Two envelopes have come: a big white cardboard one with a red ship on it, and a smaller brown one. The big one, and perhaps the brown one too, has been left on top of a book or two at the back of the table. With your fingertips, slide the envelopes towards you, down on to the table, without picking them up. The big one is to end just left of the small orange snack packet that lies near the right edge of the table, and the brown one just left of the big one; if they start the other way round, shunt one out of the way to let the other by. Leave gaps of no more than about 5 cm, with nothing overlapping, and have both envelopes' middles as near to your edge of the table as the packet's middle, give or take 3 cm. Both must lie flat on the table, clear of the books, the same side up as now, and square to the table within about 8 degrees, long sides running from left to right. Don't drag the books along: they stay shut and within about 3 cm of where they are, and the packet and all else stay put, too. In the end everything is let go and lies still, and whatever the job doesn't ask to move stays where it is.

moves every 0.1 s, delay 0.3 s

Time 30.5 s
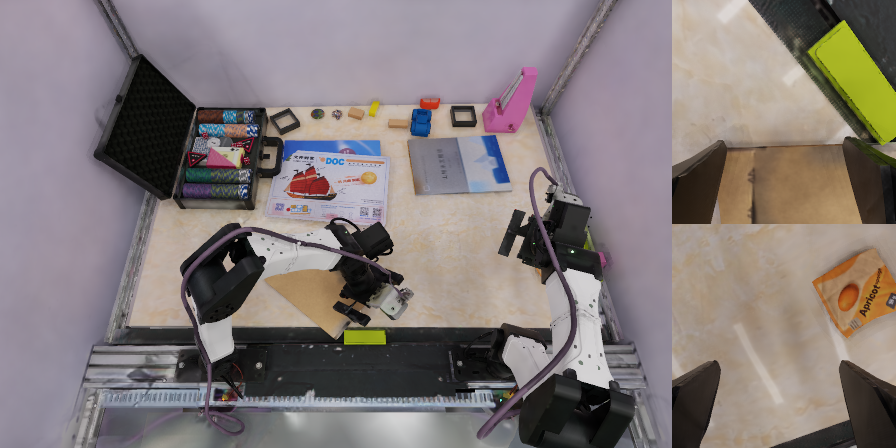C561 R603709347524578558592500462089 L515732323540583462435497424088

L498496501
L498497501
L498499500
L498501499
L497503499
L497503499
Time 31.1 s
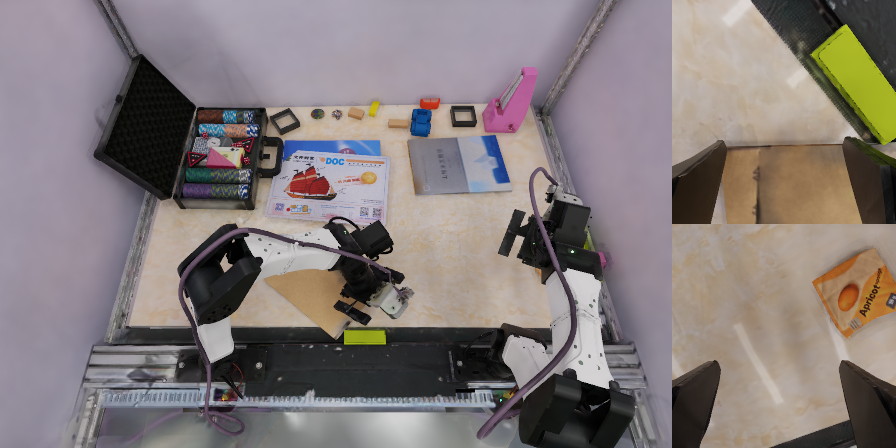C561 R603709347524578558592500462089 L516730323542583463435499424088

L497503499
L497503499
L498502499
L497506498
L497509496500499501500
L497514496500498501500
L500516497
L502513501501497500500
L503512503
L499508507501497500500
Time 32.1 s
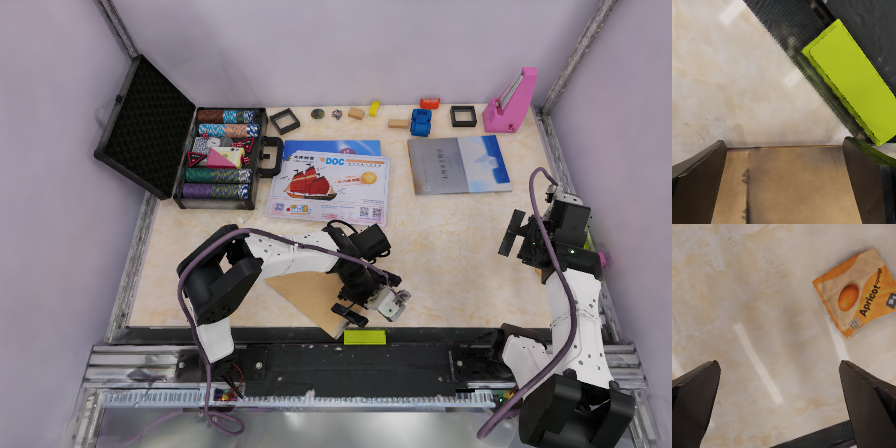C561 R603709347524578558592500462089 L514734322541583462436497424088

L493506510500496501500
L487505515499493502500
L483504520499491503500
L478503524499489503500
L475503525500489503500
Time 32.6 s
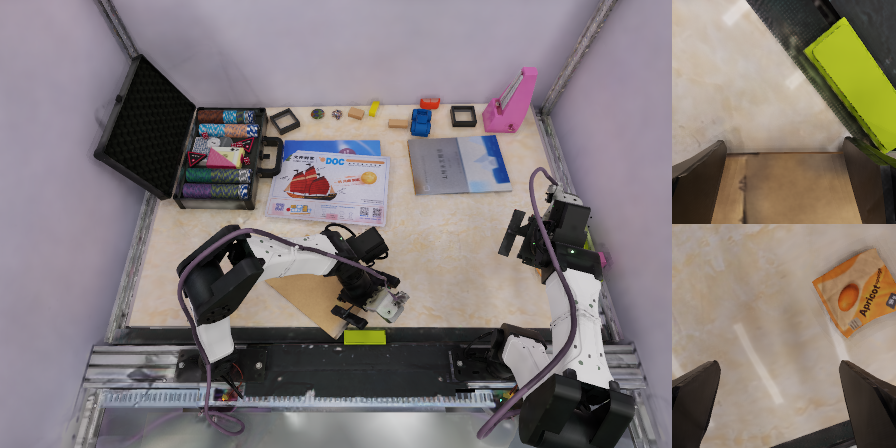C561 R603709347524578558592500462089 L514735323543583463437498422088

L473504524500489503500
L472503524500489503500
L472504523500489503500
L471504523500489503500
L471504521500489503500
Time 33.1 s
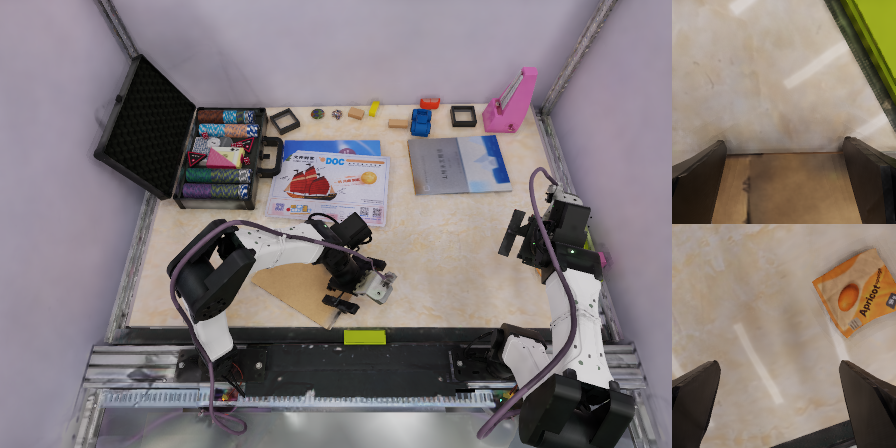C561 R603709347524578558592500462089 L507735332548582469448498415088

L470504521500490503500
L469504520500490504500
L469504520500490504500
L468504518500490504500
L466505516500490504500
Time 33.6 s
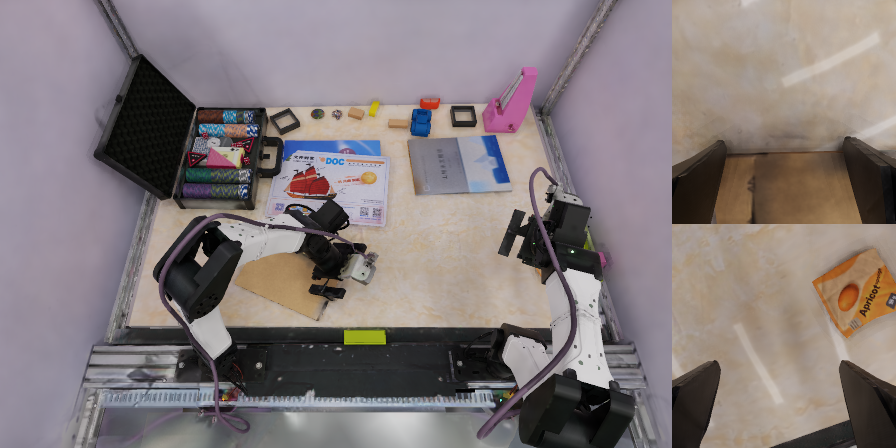C561 R603709347524578558592500462089 L498735341552582475461498408088

L465506515499491505500
L465506514499491505500
L464506514499491505500
L463506512499491505500
L463505511499491505500
